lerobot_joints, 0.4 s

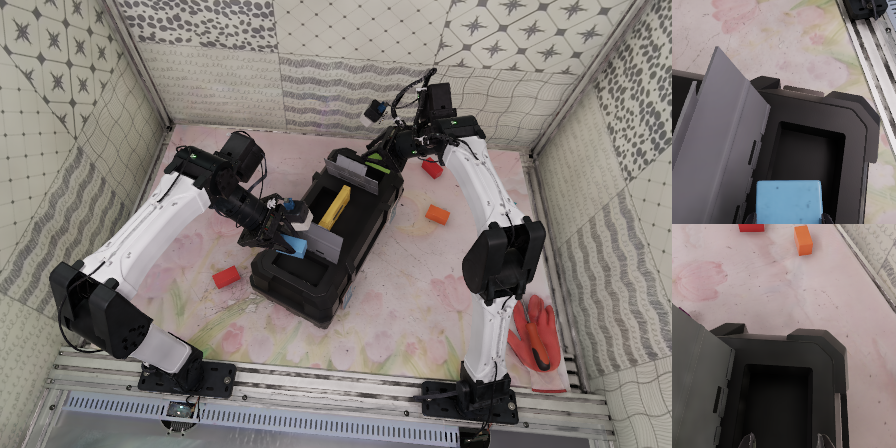R joints 17 122 122 -54 -40 -41, 474 -52 252, 25 74 -62, 94 -33 -2, 29. L joints -22 87 87 -79 42 75, 224 94 259, -14 -68 -72, -98 20 0, 28. Camera -121 -6 934, 51 2 -86, 8 -100 2
{"right_j1.pos": 17.1, "right_j2.pos": 121.7, "right_j3.pos": 122.5, "right_j4.pos": -54.3, "right_j5.pos": -39.9, "right_j6.pos": -40.8, "right_grip.pos": 31, "left_j1.pos": -22.3, "left_j2.pos": 87.1, "left_j3.pos": 86.7, "left_j4.pos": -79.3, "left_j5.pos": 41.9, "left_j6.pos": 75.2, "left_grip.pos": 30}

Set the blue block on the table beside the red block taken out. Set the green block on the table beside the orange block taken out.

{"right_j1.pos": 9.9, "right_j2.pos": 115.1, "right_j3.pos": 114.9, "right_j4.pos": -62.3, "right_j5.pos": -43.2, "right_j6.pos": -52.5, "right_grip.pos": 18, "left_j1.pos": -6.7, "left_j2.pos": 87.7, "left_j3.pos": 86.4, "left_j4.pos": -85.9, "left_j5.pos": 42.9, "left_j6.pos": 85.0, "left_grip.pos": 17}
